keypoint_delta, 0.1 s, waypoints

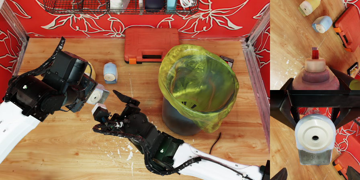R -93 598 264, -64 23 74, 56 -52 64, 82. L -161 578 306, 14 84 52, 58 -50 65, 54. Camera 838, -2 89 47, 100 2 0

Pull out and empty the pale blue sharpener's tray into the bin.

R501500500496502496500498503 L500500499476518476524478529
